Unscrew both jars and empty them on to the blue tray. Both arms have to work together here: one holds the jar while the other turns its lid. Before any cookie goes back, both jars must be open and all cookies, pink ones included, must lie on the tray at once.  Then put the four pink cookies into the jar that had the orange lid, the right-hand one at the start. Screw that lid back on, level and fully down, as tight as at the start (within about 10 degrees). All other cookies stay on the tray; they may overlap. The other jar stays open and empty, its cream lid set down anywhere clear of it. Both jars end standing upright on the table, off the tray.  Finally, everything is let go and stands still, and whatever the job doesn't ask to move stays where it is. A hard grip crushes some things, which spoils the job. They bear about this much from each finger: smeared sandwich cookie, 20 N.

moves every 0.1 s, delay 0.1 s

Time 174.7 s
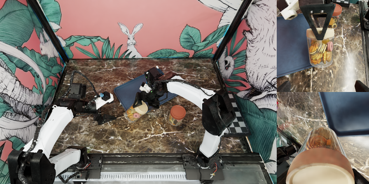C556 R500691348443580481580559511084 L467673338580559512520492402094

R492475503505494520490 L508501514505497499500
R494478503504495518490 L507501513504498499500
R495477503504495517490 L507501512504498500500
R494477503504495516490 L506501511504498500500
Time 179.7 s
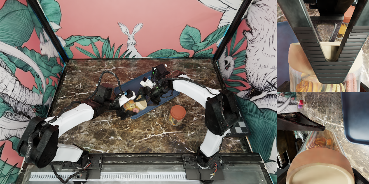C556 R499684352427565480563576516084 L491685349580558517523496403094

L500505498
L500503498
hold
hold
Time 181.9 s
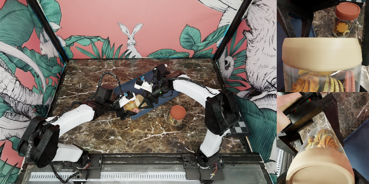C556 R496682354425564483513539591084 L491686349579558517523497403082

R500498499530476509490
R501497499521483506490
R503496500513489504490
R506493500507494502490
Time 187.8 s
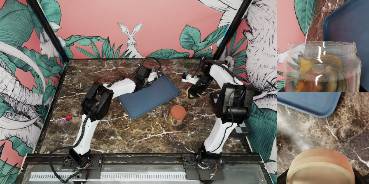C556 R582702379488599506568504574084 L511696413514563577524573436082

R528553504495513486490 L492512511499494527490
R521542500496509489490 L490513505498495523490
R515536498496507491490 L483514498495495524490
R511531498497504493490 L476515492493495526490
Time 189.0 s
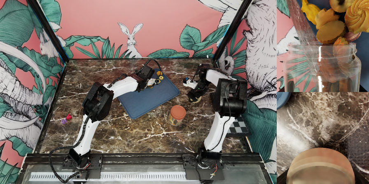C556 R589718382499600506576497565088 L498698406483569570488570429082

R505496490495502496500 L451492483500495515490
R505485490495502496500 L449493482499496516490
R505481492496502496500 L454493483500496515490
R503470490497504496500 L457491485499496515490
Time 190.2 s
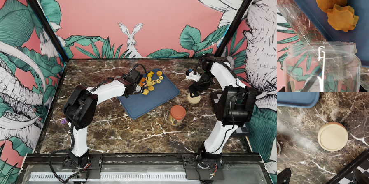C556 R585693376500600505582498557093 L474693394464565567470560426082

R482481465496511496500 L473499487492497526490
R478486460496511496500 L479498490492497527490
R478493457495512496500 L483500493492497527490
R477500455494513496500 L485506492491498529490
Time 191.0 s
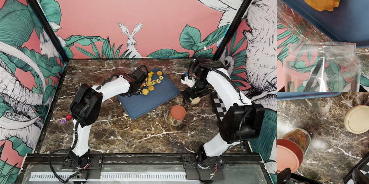C556 R571684357499600503590499543093 L471692393447559561458544421082

R484503469498510495500 L487502492493499522490
R489505472498511495500 L486499491493499520490
R491507475498511495500 L485495491494499518490
R490509474497510495500 L487493492495499517490
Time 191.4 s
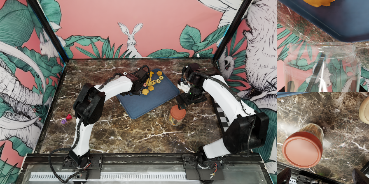C556 R563684348499600502593500537093 L471690393442556559455539420082

R492508477498509495500 L488494492495499516490
R496507481499508495500 L488495493495499516490
R499507486499506495500 L488499493496499515490
R501507489499505495500 L488499493496499515490
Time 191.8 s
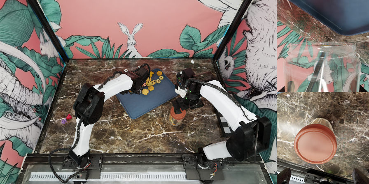C556 R559684342499600501595500532093 L471687393441555559454537419082

R501508490499505495500 L488498493496499514490
R501509489498504495500 L489496493496499514490
R500508489499504495500 L489494494497499513490
R500508490499504495500 L489494494497499513490
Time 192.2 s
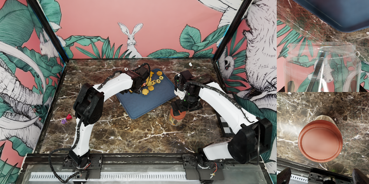C556 R557685339499600501596500529093 L471685392440555559453536419082

R501508490500504495500 L489494494497499513490
R503507493500503495500 L489495494497499513490
R505506496500502495500 L489497494497499513490
R505506498500502495500 L489499494497499513490
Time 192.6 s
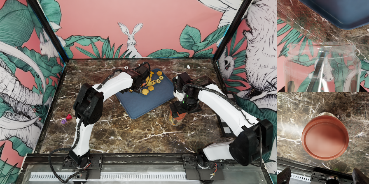C556 R556685337500600500596500527093 L471683392440555558453535419082

R505506498500501495500 L489500494497499513490
R505506498500501495500 L489500494498499512490
R505505499500501496500 L490500494498499512490
R504504500500501497500 L491501495498499511490
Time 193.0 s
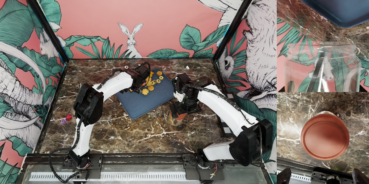C556 R556686336501600500597499526093 L470683392439554558452534419082

R503502501 L492502496498499509490
L494502497498499506490
L496500498499499503490
L498499500
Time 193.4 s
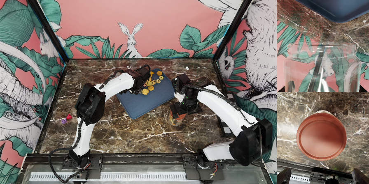C556 R557686336503600500597497525093 L468683391434550557450528418082

hold
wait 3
R499504501 L499501501501500498490
R499508502 L499502502502499496490
R497518506 L496503504504498490490
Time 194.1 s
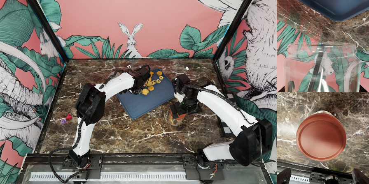C556 R557687336503600500597497525093 L468683391434549557450528418082

R496525510 L494504505506498485490
R495528516 L490504507508496479490
R494526521 L488496511512495474490
R493517523 L490491514515495470490
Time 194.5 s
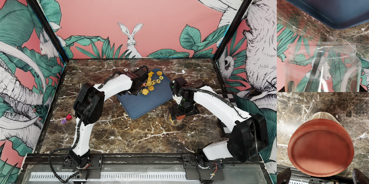C556 R556694338505600498597496525093 L466688391437553556455534417082

R493510522503499501500 L493492515516495468490
R496504517 L496494516516495468490
R497500514 L497495517516496468490
R498497511 L497495517516496468490
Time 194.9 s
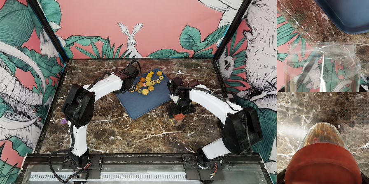C556 R555699342504600498597496525093 L461688394446561558472552419082

R499496510 L497494517517496467490
R499496509 L498491518518496467490
R500496508 L499489519518496466490
R500496508 L500488519519496467490
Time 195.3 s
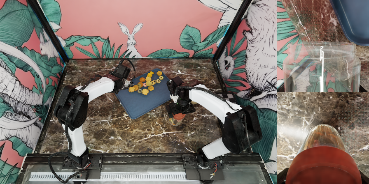C556 R554699343504600499597496525093 L456691397458567561492564424082

R500496507 L500487520519496466490
R500497506 L500486520520497467490
R500498503 L500485520520497467490
L500482521521497467490
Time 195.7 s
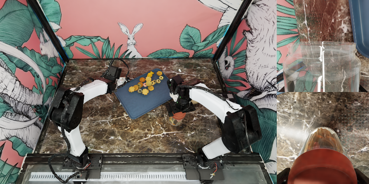C556 R554698344504600500597496526093 L452694400471570566515571431082

L501480521521497466490
R500500500499500500460 L500478521522497466490
R500499500499500500460 L500477521522497467490
R500492499499500501460 L500476521523497467490
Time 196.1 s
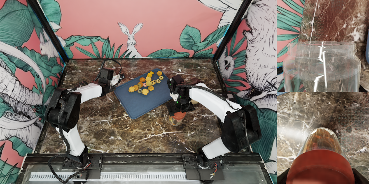C556 R554698345504600500596496526085 L448696403483568571539571441082

R499486499500500501460 L500474522523497467490
R496474499499500502460 L500475521523497468490
R493465499499500504490 L499477521523497468490
R483464499497500509490 L498481520522497469490
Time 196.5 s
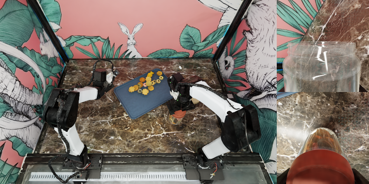C556 R554694346504600501597496526084 L445695407494560580561565456082

R474470496495500513460 L497485518521498469490
R463479495492500518460 L497485517520498470490
R456485495490500522460 L497481516520498471490
R461489495491500519490 L500478514518500477490
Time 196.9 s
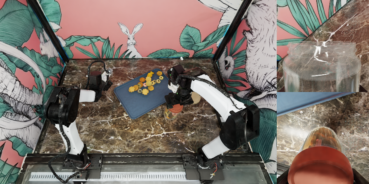C556 R547685349492600500596508526083 L441697411501551586580551468082

R456490496492500521490 L500477512519500478490
R451489497492501524490 L498478512519500477490
R456489498494501521490 L498481509516500481490
R452490501494501524490 L496482509516499480490
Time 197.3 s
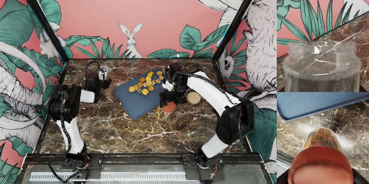C556 R537685349476597492594525525083 L439697415506541591590537477082

R448490502494501526490 L496481509517499479490
R453490502495500523490 L497481507516500481490
R449490502495500525490 L495485507516500481490
R445489503495500527490 L494484507518499480490
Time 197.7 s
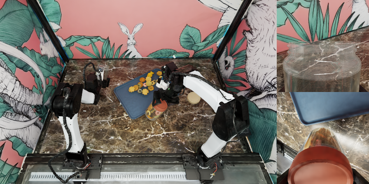C556 R526686350460591487588542522083 L437698417507533594596522485082

R451489502495500525490 L495484506517500483490
R452490501495500524490 L496486505516500485490
R457491500494500523490 L498483505515501487490
R459491498494499522490 L499483505515501489490
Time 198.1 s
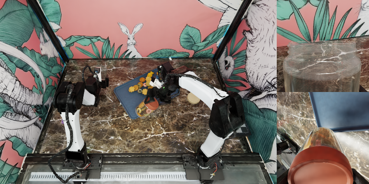C556 R514686352445582486580557520083 L435701418507526596599508490082

R465492497494499519490 L499482505514502491490
R469491496495499517490 L499483505513502494490
R473490495495498516490 L500486503512502496490
R475490494496498515490 L500489502510503497490
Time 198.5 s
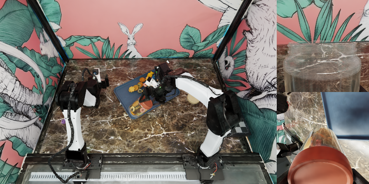C556 R507686353436575484573566517083 L434703419507521598600501492082

R477491494496498514490 L501491501509503498490
R479491493496498512490 L501492501507503499490
R483491493496497511490 L501495500506503499490
R486491492497497509490 L501498500505503500490
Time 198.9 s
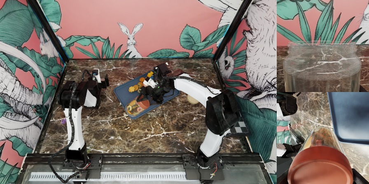C556 R503686354432571484569570516083 L434703420507517598600499493082

R488491492497497508490 L501500499505503500490
R488490492498497508490 L501500499504503500490
R488490492498497508490 L501500498503503500490
R490491492498497507490 L501500497502503500490
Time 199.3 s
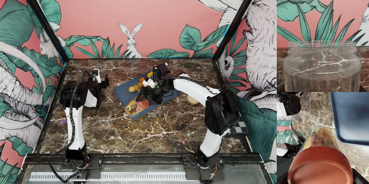C556 R502686354430569483568572516083 L434703421507514599600499493082

R493493494498498506490 L501500497502503500490
R497495497499499504490 L501500497502503500490
R499497498 L501500497501503500490
R500497499 L501500497501503500490
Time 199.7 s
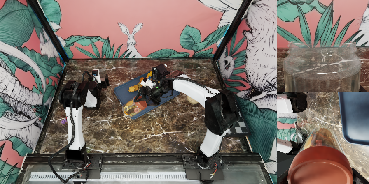C556 R499685352427565480563576515083 L434703421508513599600499492082

R501498500 L501500498
R501497500 L501500498
R501497500 L501500498
R501498500
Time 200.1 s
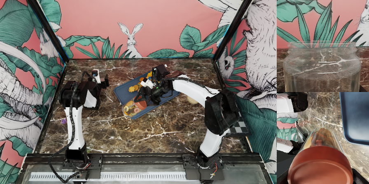C556 R499685352426565480563576515083 L434703420510512599599499490082

R501498501
R501498500
R501498500
R501498500
hold
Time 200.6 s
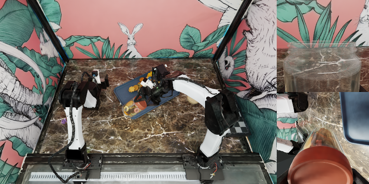C556 R499684352426565480563576515083 L434704420510512599599499490082

hold
hold
hold
hold
L500500500500500500509
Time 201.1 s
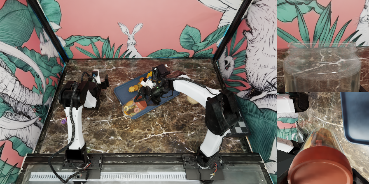C556 R499684352426565480563576516083 L434704420510512599599499490082

hold
L500501497
L500502495
L500504491
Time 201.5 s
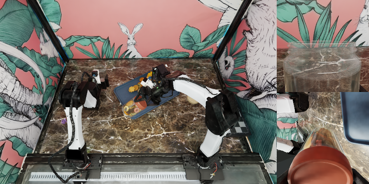C556 R499684352426565480563576516083 L434704420510512599599499490083

L499506489
L499508487
L499509486
L499510488
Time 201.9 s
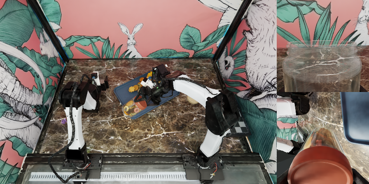C556 R499684352426565480563576516083 L434704416510510599599499490083

L500510490
L500510494498500501514
L500509496497500501511
L500502496498500500507
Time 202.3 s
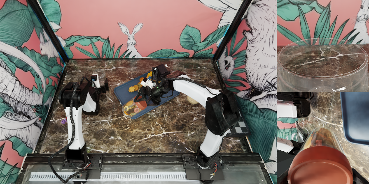C556 R499684352426565480563576516083 L434706413510511599599498490089

L500491495
L499476489
L499460484
L499440478505501501500
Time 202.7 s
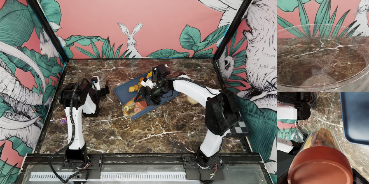C556 R499684352426565481563576516083 L433710410510517598599498490092

L499431475506503501500
L499437469502508502500
L499447466498513504500
L504460462494519506500
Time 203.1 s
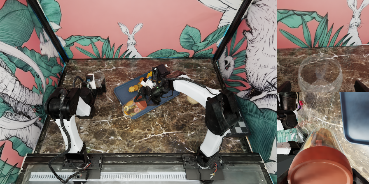C556 R499684352426565481563576516083 L432689400514513598599499486092

L511470459491524508500
L522484457489527508500
L529494456488528508500
L528503464489523506500
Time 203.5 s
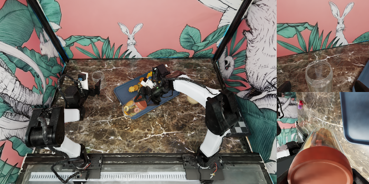C556 R499684352426565481563576516083 L431676389527516595596503472092

L528505463489522506500
L528502461490522506500
L525498464492520506500
L526495462493520506500
